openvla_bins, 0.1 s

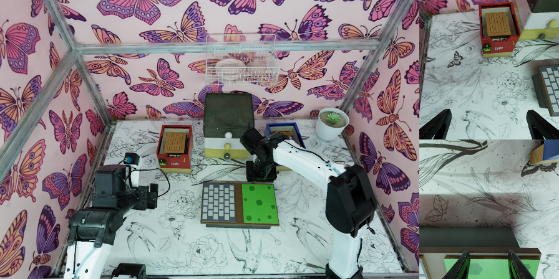R 176 150 909, 0 54 84, 100 3 -2, 44. L -206 142 730, 9 -10 99, 99 9 -8, 86. Camera 906, -1 -64 -77

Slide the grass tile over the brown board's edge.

128 128 128 128 128 128 122 128 128 128 128 128 128 236
